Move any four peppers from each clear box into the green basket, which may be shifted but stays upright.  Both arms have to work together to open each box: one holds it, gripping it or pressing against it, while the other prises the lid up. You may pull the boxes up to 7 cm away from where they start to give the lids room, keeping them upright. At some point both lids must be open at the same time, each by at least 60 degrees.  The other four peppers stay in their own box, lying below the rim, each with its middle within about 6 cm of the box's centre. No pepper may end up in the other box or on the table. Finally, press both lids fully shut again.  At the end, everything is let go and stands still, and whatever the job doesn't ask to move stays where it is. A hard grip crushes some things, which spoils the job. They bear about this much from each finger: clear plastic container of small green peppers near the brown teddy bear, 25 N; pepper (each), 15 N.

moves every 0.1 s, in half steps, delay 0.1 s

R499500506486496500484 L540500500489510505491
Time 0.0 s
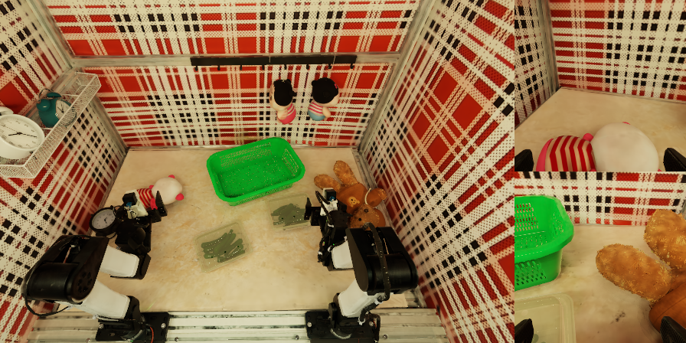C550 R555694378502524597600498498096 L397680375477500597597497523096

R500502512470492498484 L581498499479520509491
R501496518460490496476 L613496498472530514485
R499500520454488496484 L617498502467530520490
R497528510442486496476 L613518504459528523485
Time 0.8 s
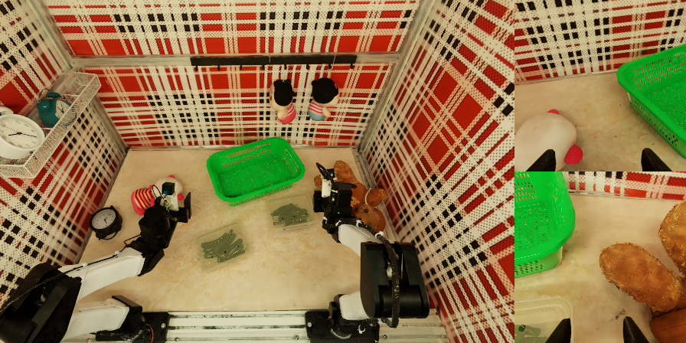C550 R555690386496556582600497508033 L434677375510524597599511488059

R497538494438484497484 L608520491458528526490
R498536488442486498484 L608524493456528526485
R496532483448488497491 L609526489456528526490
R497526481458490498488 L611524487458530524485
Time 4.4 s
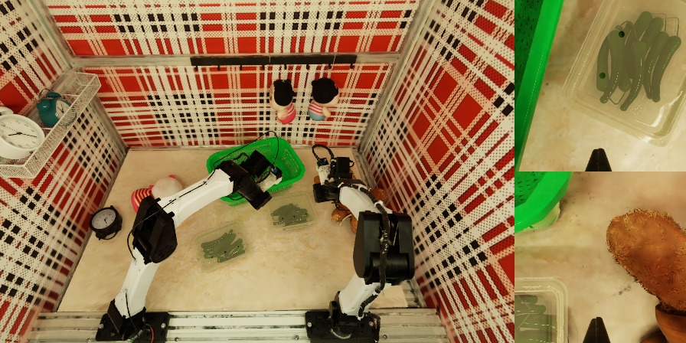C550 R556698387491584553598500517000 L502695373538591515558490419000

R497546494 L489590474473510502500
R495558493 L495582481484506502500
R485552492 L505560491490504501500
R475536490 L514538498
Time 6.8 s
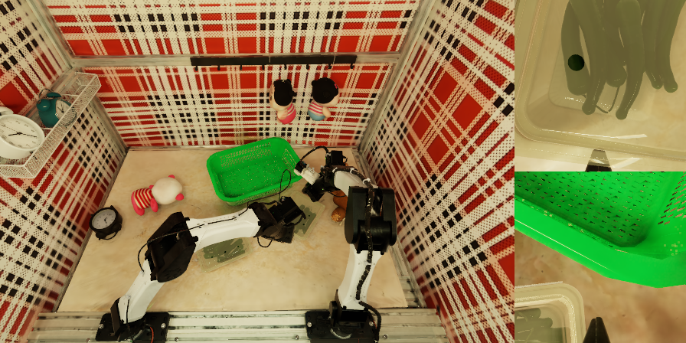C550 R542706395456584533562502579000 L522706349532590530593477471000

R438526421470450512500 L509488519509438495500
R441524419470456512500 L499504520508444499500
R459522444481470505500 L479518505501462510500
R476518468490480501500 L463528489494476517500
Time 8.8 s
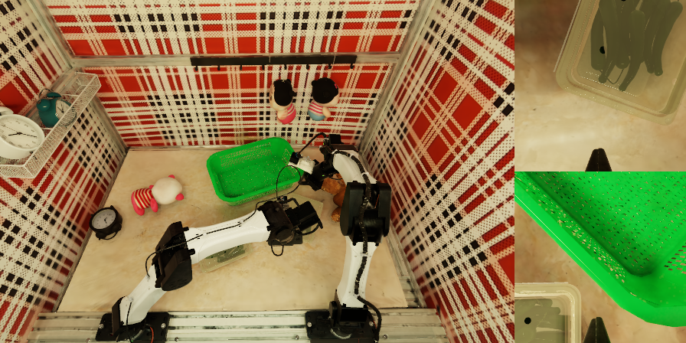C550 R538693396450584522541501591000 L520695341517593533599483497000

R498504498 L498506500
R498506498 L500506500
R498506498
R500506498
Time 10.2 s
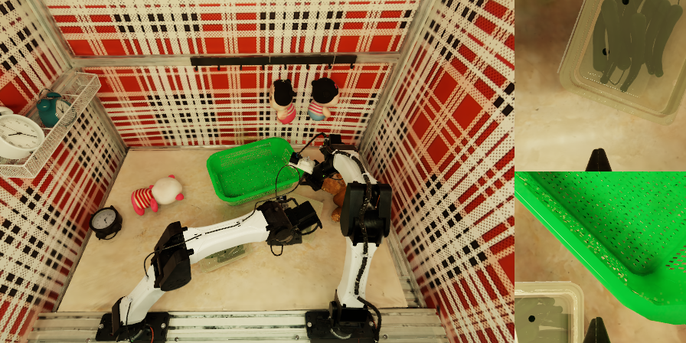C550 R538694395450584521540501591003 L519696341516593534599484496000

R580472430541494508525 L483482550523538497500
R585450437555492508515 L489460565529544492500
R558454431564486507521 L495450578534548487500
R538468418564482507514 L497456578534552487500
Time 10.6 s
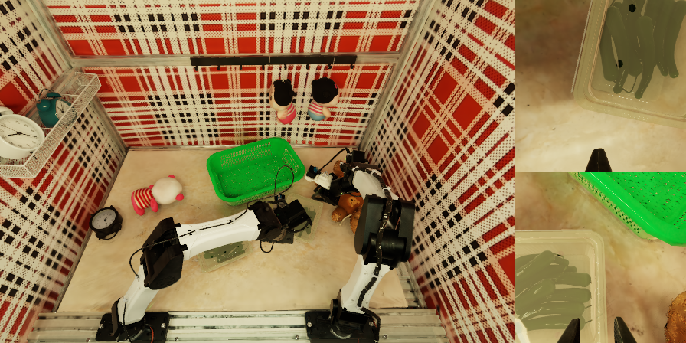C550 R552692379447577536542487590035 L514696347522590538596487477000

R512484411559482508521 L498466574534554489500
R498488415560482506514 L502472573534554489500
R482490429556482506522 L504478571534556489500
R476490442552484505515 L506478570534558487500
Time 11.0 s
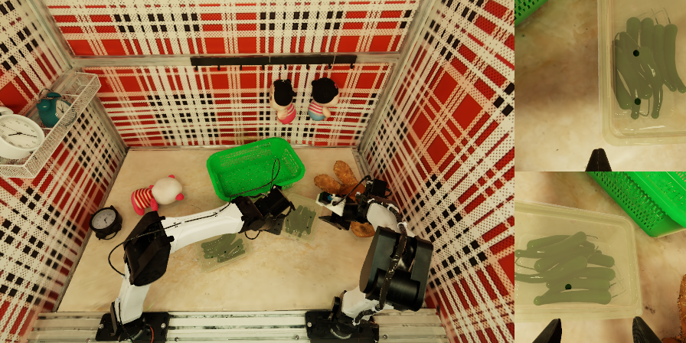C550 R553694361442564549538468587062 L509697358532585543588490454000

R477490459544488504508 L509478566534558485500
R482492467538490503500 L512476562534558485500
R490488486526494504500 L515472555534554485500
R496486499518496502500 L518470547532550484500
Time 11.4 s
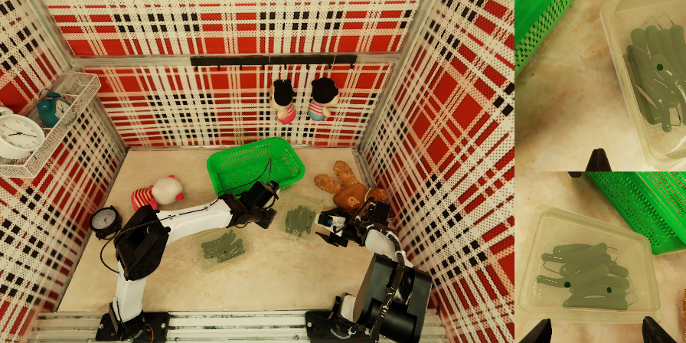C550 R550694353438554557535454582069 L505700368543579543575495434000

R501486508510498501500 L519470539528544486500
R501490506506498501500 L520468533524538485500
R501494504 L519468523518528486500
R502494502 L518474513514520488500
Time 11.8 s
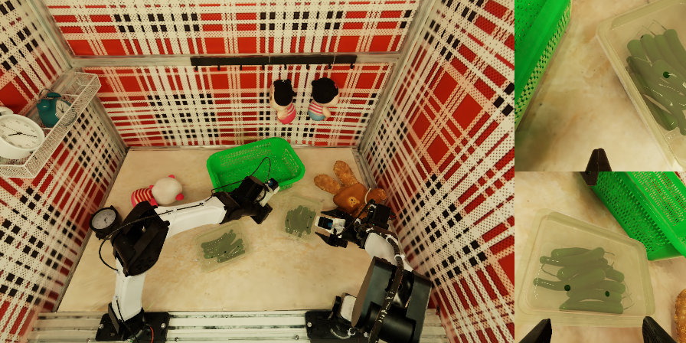C550 R549693354437552558533451580069 L505699373552574543564500423000

R502494502 L518478504509514491500
R502496502 L516480504507510491500
R502496502 L513480506505508491500
L513480506503506490500
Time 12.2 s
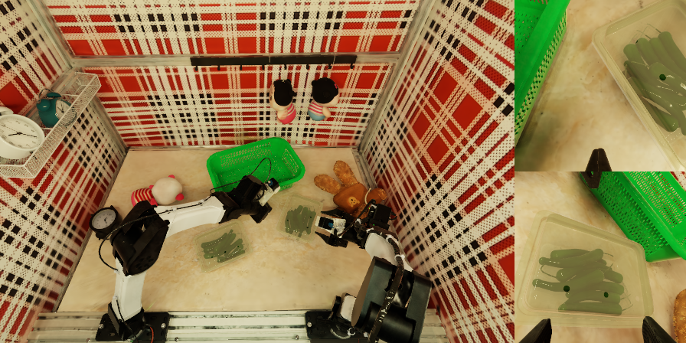C550 R549693354437551558534450580069 L506699373555572542561501421000

L510482503503504492500
L505486505503502494500
L503490505
L499492504
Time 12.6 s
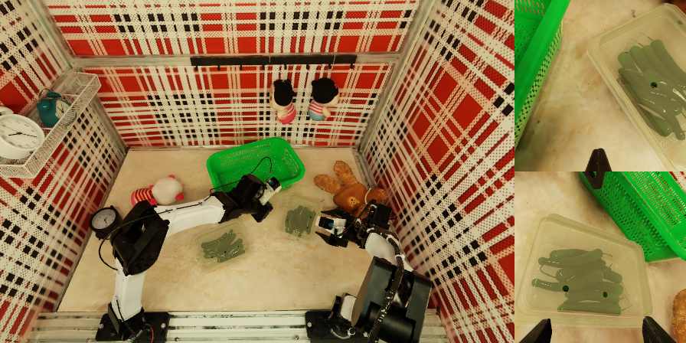C550 R550693354437551559533450580069 L508697373558570542559500419000

L500494502
L498496500
hold
hold
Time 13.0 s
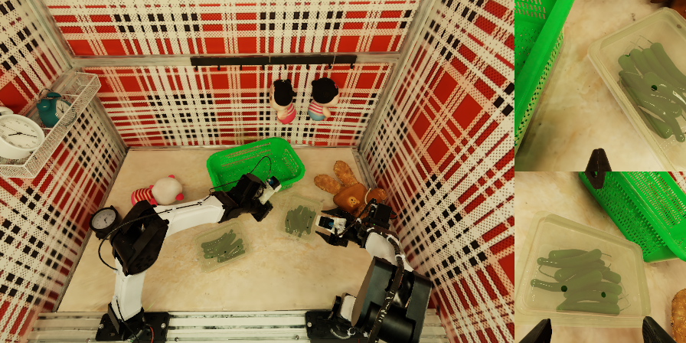C550 R550692354437551558534450580069 L508697374558569542559500419000

hold
hold
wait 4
R516526500 L517522508503502496500
R535550499 L536540517507504491500
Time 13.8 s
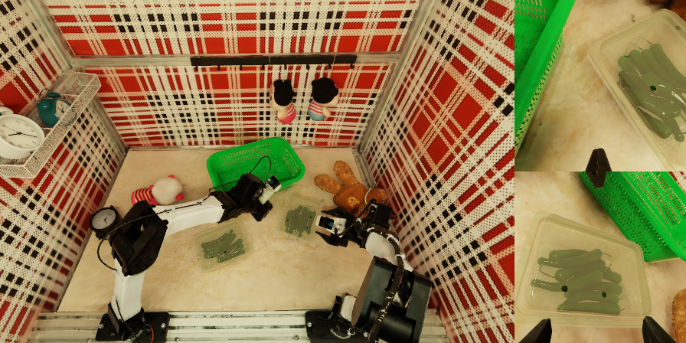C550 R550693354437551558534451580069 L508696374559569543559500419000

R547568498 L551560525510506485500
R526560500 L552590521510506487500
R502542502508494497500 L544604514508508489500
R479526507510494497500 L538586505505506491500
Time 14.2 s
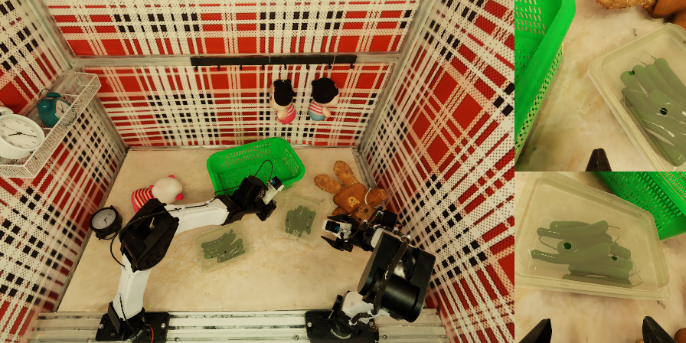C550 R557703354438552558536453580069 L513704378563563546558500419000

R465522507506496499500 L538560505505506493500
R460518509 L536534501505504495500
R466514511 L535524495503504496500
R476514511 L531522492
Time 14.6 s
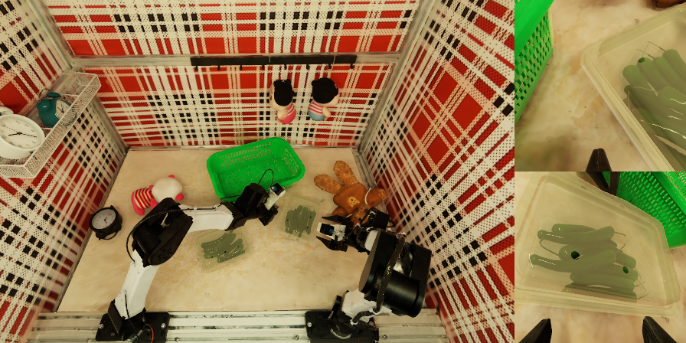C550 R552705356436550558532449580069 L516710378566560546557500418000

R481516507498506500500 L529520494
R486522500496510501500 L527524494498504500500
R488524496495514503500 L524528489
R492524497495510503500 L529528484496508499500
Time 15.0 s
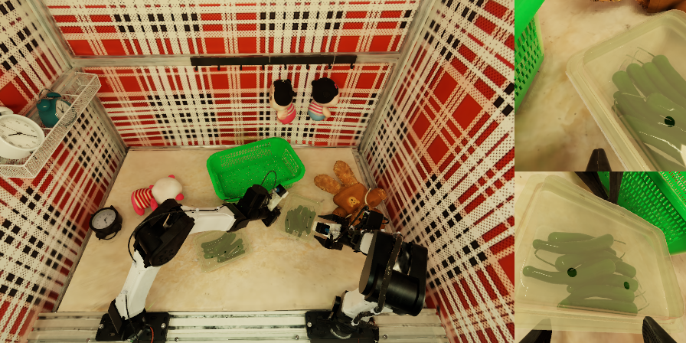C550 R549706356436549560535449579069 L518709377567559546556500417000

R492520497495508503500 L531524480496510497500
R490512499497502504500 L543518470495516493500
R481510491495498505500 L550512462495520491500
R474506486497494508500 L559506452495524489500
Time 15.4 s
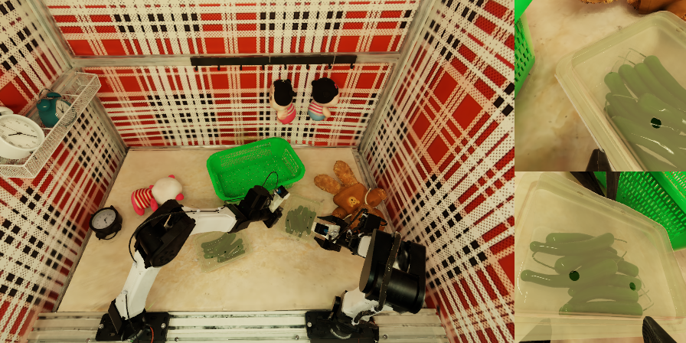C550 R549707357437548561537450578069 L520709376568558544554500416000

R466500483499490510500 L571500439494530485500
R462496483498488512500 L576498434494532483500
R456494482500484514500 L583494427495536481500
R456488482507484511500 L581494428494536483500
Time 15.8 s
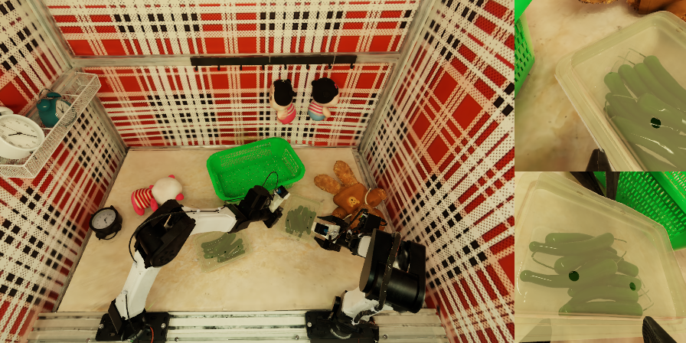C550 R549707357437548561537449578069 L520709376568558544554500416000

R456484482515482508500 L581494428494534483500
R456478484524480503508 L581494428494534483500
R454472483532478500508 L581494428494534483500
R454466485537476497511 L581494428494534483500
R455462488541474494507 L581494428494534483500
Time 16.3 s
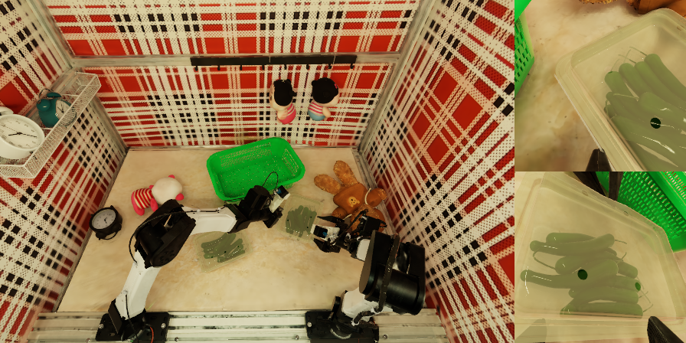C550 R549707356438545564535443574080 L520709376568558544554500416000

R459464490538476491512 L574496436494532483500
R461468491534478491509 L569500443494528485500
R461476489523480495505 L569500443494528485500
R465482489516482498500 L564502446496526487500
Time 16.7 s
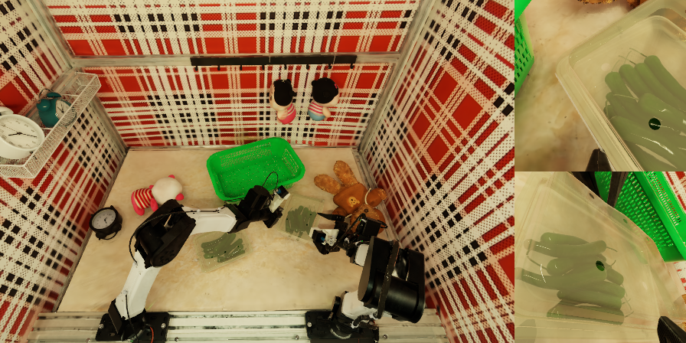C550 R548704357440541568528431567092 L520709376568558544554500416000

R469486490512484500500 L559504452495524489500
R471488490512486500500 L557506455495522489500
R473490490510488499500 L552508459495520491500
R473492490510488497500 L550510462495518491500
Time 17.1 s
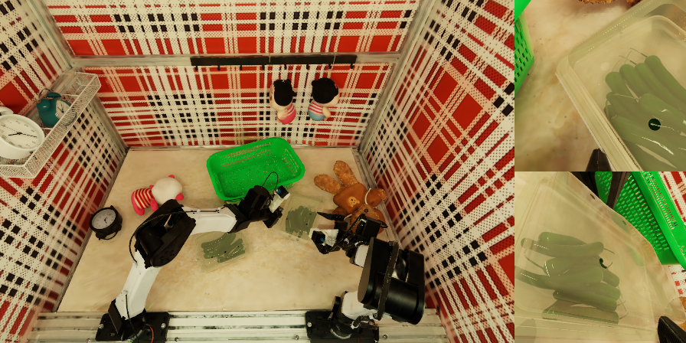C550 R548704357440541568526429565092 L520709376568558544554500416000

R475492490508490497500 L547512466495518491500
R475492488508490499500 L547512464495518491500
R475494488506490499500 L547512464495518491500
R475496488506490501500 L547510464495518491500
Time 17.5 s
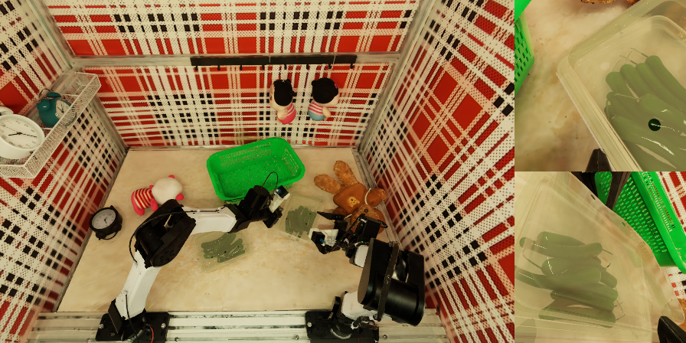C550 R548703357440540569525428564092 L520709376568558544554500416000

R475496488506490501500 L547510464495518491500
R477498489504492501500 L547510464495518491500
R479500489502492502500 L550510462495518491500
R479500489502492502500 L550510462495518491500
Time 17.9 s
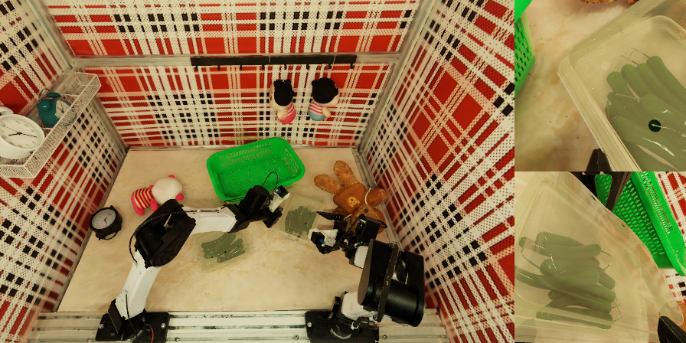C550 R548703358440540569524426563092 L519709376568558544554500416000

R479500489500492502500 L550510462495518491500
R479500489500492502500 L550510462495518491500
R479502489500492502500 L548508462497518492500
R481502489499494504500 L548504462497518492500
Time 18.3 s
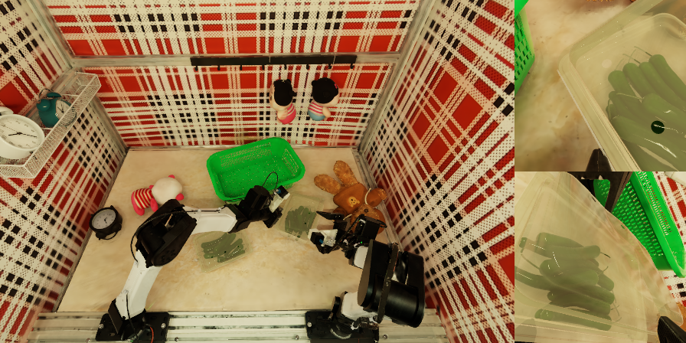C550 R547703358440539569523426563092 L520710376568558544555499416000

R481504489497494504500 L546504462497518492500
R489506492498498502500 L516512490498506498500
R499508496496502499500 L485520518499494504500
R509512493494504497500 L479520519499494504500
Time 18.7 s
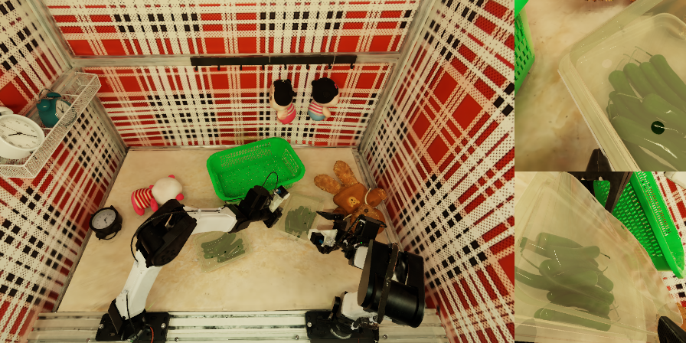C550 R547702358439539569523425562092 L519710376568558544555499416000

R521516493493508495500 L475520521
R539512497495508489500 L480520515
R552504503500508484500 L484520510
R557478524501508480500 L487522508
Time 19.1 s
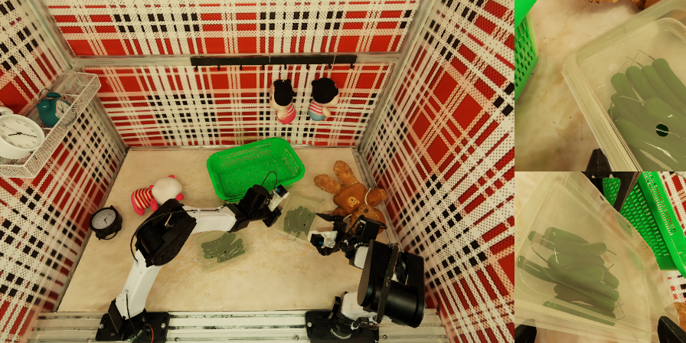C550 R549704357441542569521426563092 L519709377568558545555499417000

R551458539499504476500 L489522507
R535452539495504475500 L491522507
R526460530489506474500 L491522505
R508490517484508482500 L493522507
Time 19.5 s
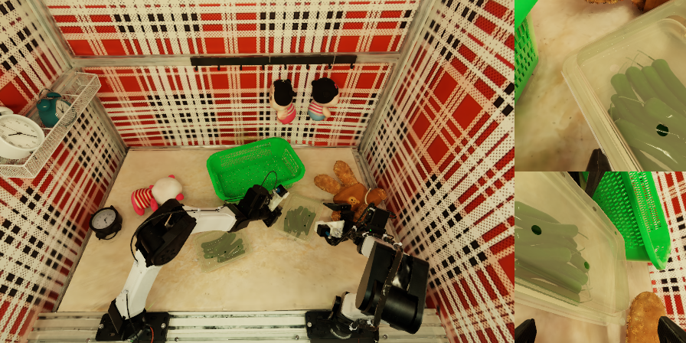C550 R554694364444544570512421560092 L519709377568558545555499417000

R498508516484510486500 L491522507
R490516517488512488500 L491522509499496504500
R487512522491514493500 L493522507499496504500
R488500527495514493500 L493522507499496504500
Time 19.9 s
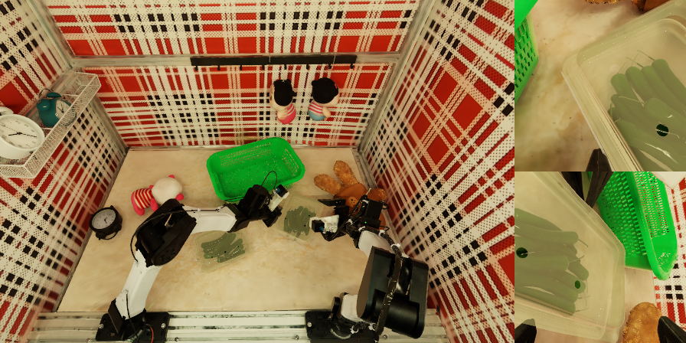C550 R549695365444551566507424564092 L519709377569557545555499417000

R492492529497516495500 L493524505499496506500
R505492525499516496500 L493524507499496506500
R515490522499516496500 L493524507499496506500
R524490519501516494500 L493522505499496506500
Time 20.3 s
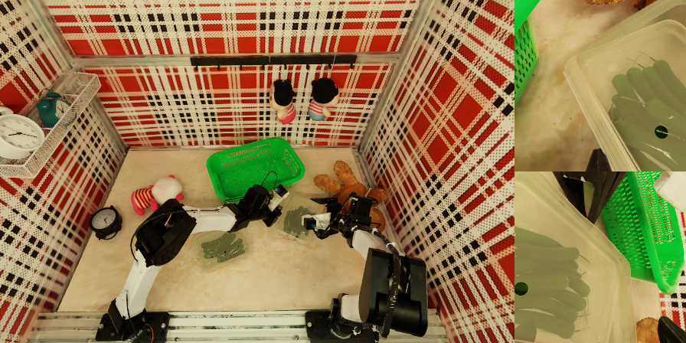C550 R545695366445552565507425566092 L519709377569557545555499417000

R524490519503514494500 L493522507499496506500
R522490517503514494500 L493520505
R522488517503512494500 L495512505
R518488515503510496500 L497502504
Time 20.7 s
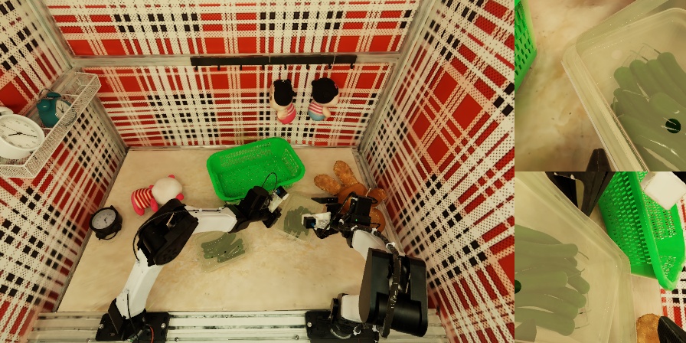C550 R546695367447553566508426566092 L519712377567559545556500417000

R514490512505508497500 L499496504
R509496505
R504500503
hold
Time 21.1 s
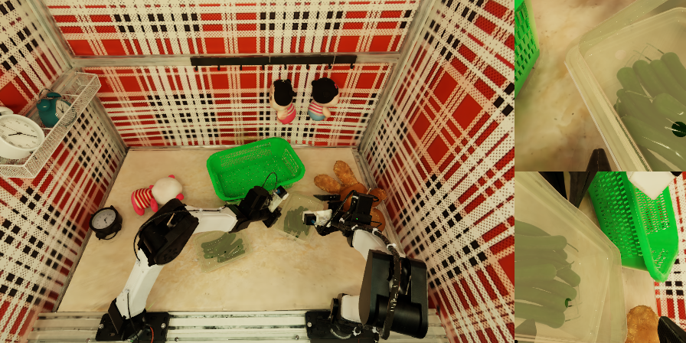C550 R547693369451553569509424564092 L519712378567559546556500417000

R501504496
R499504496
R497506495
R497506495
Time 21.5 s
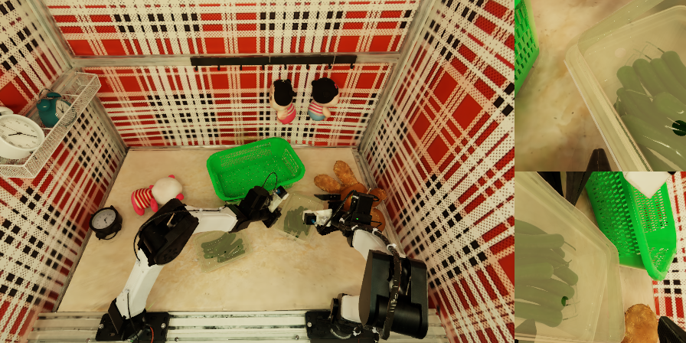C550 R548693369451552570509424564092 L518712378566560545556500417000

R499506496
R499506496
R499504496
R498502498
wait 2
R490482503
R481460505
R468424514
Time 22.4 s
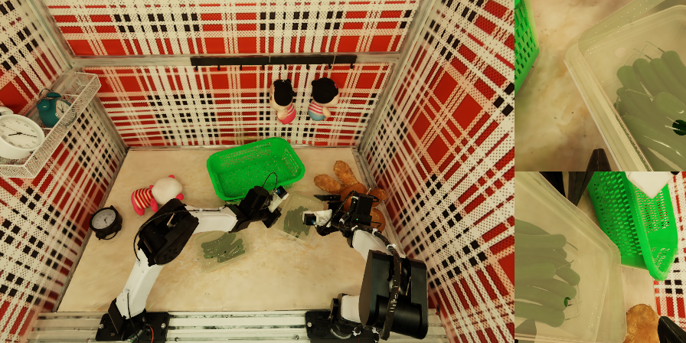C550 R547693368450553569509424565092 L518712378566560545556500417000

R458390524
R453398530 L492496499
R452428526494506501500 L482492500498500502500
R453458522488508502500 L476488499
